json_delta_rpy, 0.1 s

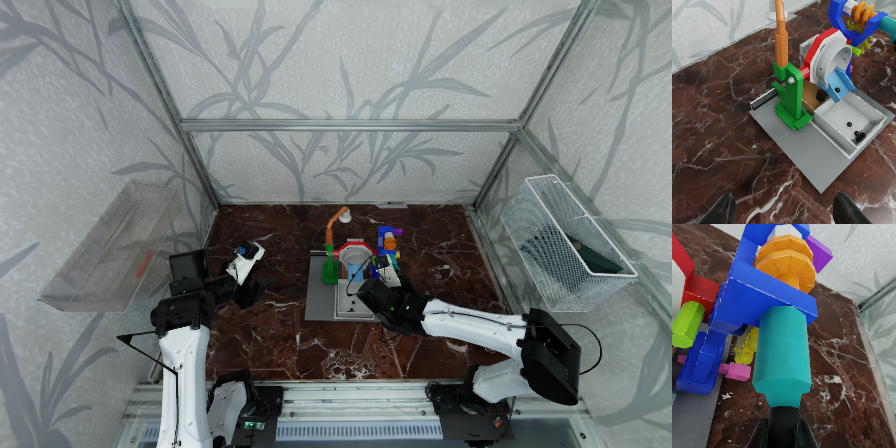R 294 -129 162, 86 -28 -43, -2 -86 51, 15. L 238 241 279, 63 -56 -54, -67 -74 -1, 54. Camera -111 61 894, 64 -1 -77, -1 -100 0

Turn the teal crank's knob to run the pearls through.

{"right": {"position": {"x": 0.0, "y": 2.9, "z": -1.0}, "rotation": {"roll": -0.3, "pitch": 0.2, "yaw": 0.3}, "grip": 0.00}, "left": {"grip": 0.59}}
